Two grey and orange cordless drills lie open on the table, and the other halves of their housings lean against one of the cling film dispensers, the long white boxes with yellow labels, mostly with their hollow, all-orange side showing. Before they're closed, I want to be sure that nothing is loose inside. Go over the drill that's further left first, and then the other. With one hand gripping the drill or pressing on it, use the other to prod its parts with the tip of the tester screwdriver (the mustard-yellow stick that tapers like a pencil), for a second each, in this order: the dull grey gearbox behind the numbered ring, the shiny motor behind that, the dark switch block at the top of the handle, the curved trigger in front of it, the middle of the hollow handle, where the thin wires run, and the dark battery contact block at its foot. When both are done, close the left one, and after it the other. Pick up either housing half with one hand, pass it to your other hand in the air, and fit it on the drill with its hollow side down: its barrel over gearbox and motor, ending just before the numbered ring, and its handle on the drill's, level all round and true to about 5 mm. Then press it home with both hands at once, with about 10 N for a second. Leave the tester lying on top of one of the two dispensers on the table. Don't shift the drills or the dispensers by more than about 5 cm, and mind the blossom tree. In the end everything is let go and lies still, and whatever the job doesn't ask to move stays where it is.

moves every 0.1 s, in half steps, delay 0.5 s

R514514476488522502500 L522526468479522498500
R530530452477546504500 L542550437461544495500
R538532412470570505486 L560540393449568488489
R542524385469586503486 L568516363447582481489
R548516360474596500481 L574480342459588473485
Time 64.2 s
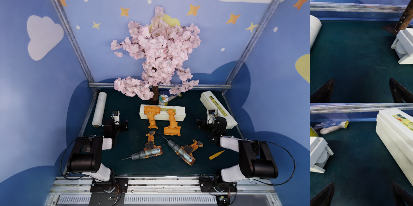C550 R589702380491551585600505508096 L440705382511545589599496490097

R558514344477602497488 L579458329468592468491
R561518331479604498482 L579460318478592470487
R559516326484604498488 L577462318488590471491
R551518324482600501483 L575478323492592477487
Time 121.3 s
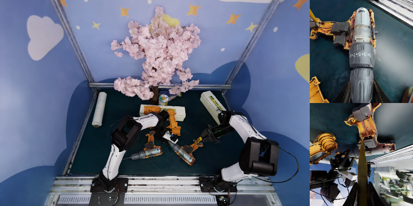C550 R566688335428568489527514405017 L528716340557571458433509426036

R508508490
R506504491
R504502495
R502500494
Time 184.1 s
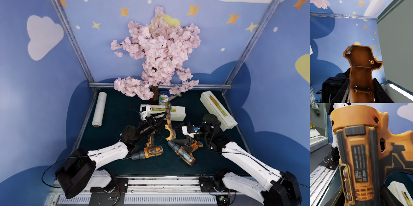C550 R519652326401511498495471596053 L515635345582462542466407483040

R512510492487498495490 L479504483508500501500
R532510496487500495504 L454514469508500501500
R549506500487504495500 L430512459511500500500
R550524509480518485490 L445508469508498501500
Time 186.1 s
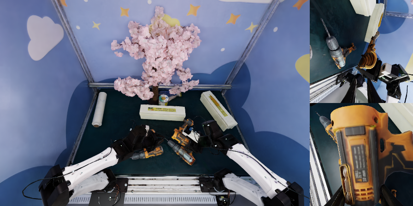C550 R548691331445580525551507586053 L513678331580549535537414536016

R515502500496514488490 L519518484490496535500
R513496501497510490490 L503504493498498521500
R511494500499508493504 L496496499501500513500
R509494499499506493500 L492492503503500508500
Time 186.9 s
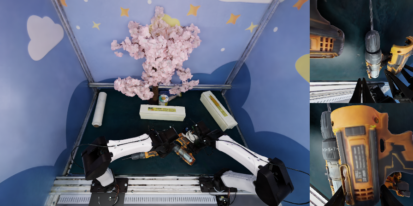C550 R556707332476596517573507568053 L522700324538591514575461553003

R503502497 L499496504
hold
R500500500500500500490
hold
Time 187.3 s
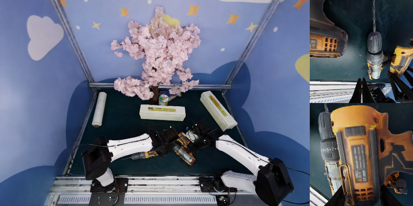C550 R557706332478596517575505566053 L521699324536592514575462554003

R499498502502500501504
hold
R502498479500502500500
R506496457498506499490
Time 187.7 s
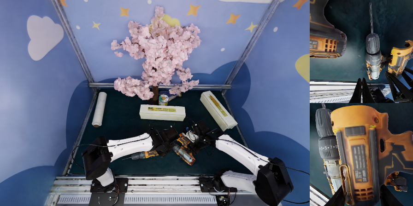C550 R558707331480597516576505565053 L521699325535592516576463553003

R507498434
R512506416498506499504
R511522414497504501500
R510534422497504501500
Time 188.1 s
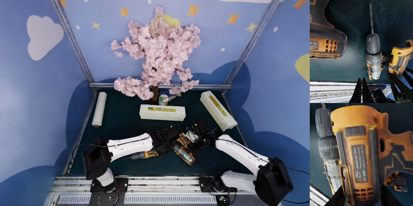C550 R557707331480597516576505565053 L521699325534593516577463552003

R508540447500502500490
R506540468
R509540482499502497504
R506538490
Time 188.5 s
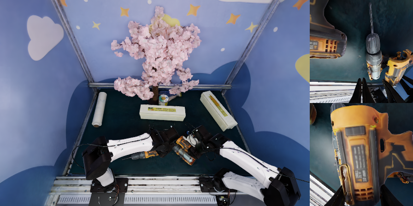C550 R556704323478596518575505566053 L521699325534593516577463552003

R507528494
R503518497502500501490
R500510500
R502508501502500501504
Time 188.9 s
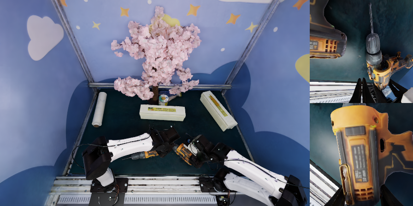C550 R557709314477596517574506567053 L521699325534593516577463552003

R503508499
R503510499
R503508499500500500490
R503506499
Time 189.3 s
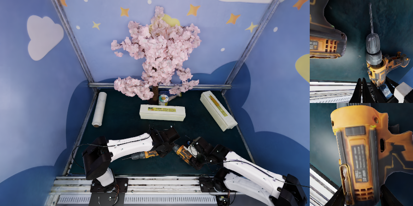C550 R558712313478596516574506566053 L521699325534593516577463552003

R502502501502500501504
hold
hold
R500500500500500500490
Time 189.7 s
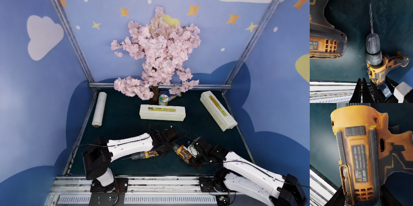C550 R558713313478596516574506566053 L521699325534593516577463552003

hold
R498502499500500500504
R497504501502502501500
R498508499
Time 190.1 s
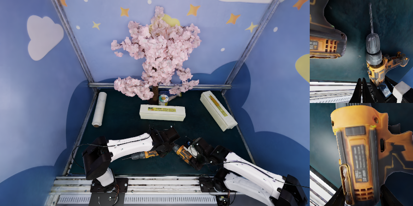C550 R558713313477596517574506567053 L521699325534593516577463552003

R499510497501500498490
R499506497
R499502497500500500504
R501502498498500499514
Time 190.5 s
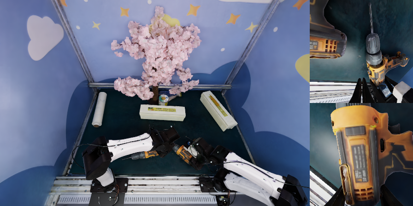C550 R558713313477596517574506566053 L521699325534593516577463552003

hold
hold
R501502496498500499492
R501502496498500499505
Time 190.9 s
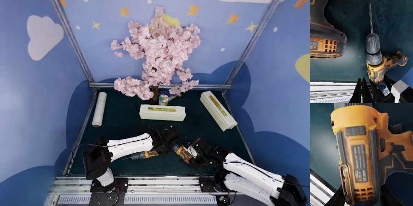C550 R558714313478596518574505567053 L521699325534593516577462552003

R501502496498500499508
R501504496498500499522
R504504495496500499516
R506498491497500497509
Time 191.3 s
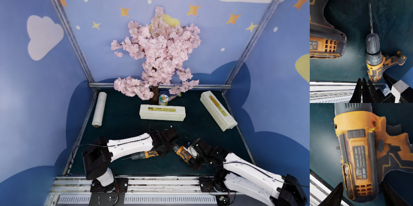C550 R557714313477596518574505567064 L521699325534593516577462552003

R508494490495500496500
R511480489495500496500
R507464492495500496500
R501448498498502499500
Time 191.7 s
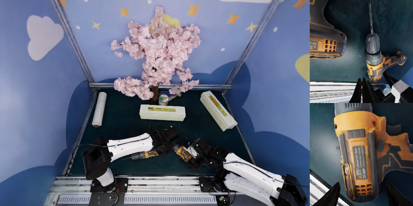C550 R557714313477596518574505567080 L521699325534593516577462552003

R497440501
R500448504493516501500
R504456506483528500500
R508456518471548497480
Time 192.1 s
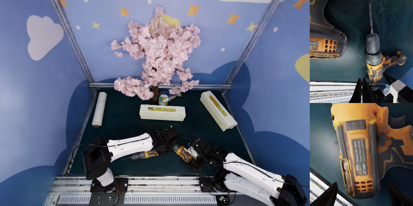C550 R559714311480597516575505566085 L521699325534593516577462552003

R510454528463562496480
R515458543460572497471
R519468549462576498482
R533484552466578499473 L494502498499500502500
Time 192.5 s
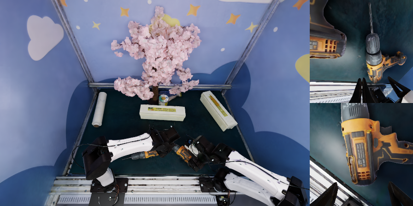C550 R558706313480597516577506564085 L521699325534593516577462552003

R539500552468580500482 L491504496500500504500
R545508550470582501472 L497508492499506519500
R540508551471584503481 L502510490498510532500
R532502554474584507483 L525510486499520551500
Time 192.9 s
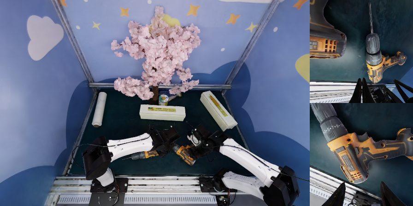C550 R560701320486599506593511535053 L521699325534593516577462552003

R529498557475584509493 L533512483501528567500
R524500553480572511500 L552510482502532570500
R522504548483562510500 L552508482503532572500
R513516527488538508500 L543514489505526558500
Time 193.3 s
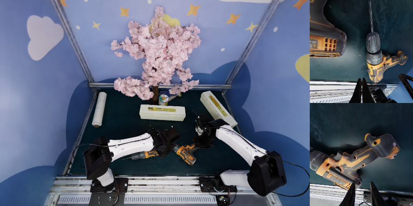C550 R566701329489599497599511497023 L522699324534593515577463552003

R506524513491520505500 L533520494506522543500
R499518502494508504500 L493532497504514532500
R497512497495504502500 L478536502504508523500
R499508493494504504500 L464526503503504520500
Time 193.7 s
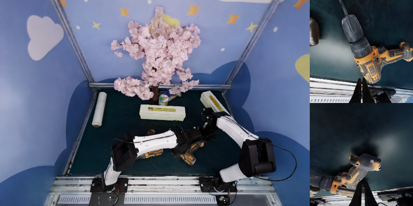C550 R574703341484598491587510451004 L540699323515598513590481540003

R499506491494504504500 L470520505502502516500
R500506489492502503500 L472516506503502514500
R500504489493502501500 L472516506503502514500
R500504489493502501500 L472516506503502514500
